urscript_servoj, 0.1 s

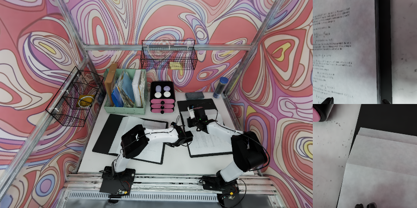R joints 23 94 52 -8 1 2, 386 -143 75, 61 24 -75, 35 -94 -1, 1. L joints -64 115 85 -71 -33 -54, 227 40 68, 42 38 -82, -13 -87 -47, 43. Camera -143 38 891, 63 8 -77, 9 -100 -2
servoj([0.4065, 1.6393, 0.9102, -0.1327, 0.0235, 0.0380]) # right
rq_move(251) # right
servoj([-1.1204, 2.0146, 1.4878, -1.2327, -0.5758, -0.9415]) # left
rq_move(140) # left

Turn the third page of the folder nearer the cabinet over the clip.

servoj([0.3593, 1.5751, 0.9244, -0.1247, 0.0113, 0.0048]) # right
rq_move(252) # right
servoj([-1.1312, 2.0777, 1.5333, -1.3109, -0.6297, -1.0084]) # left
rq_move(137) # left
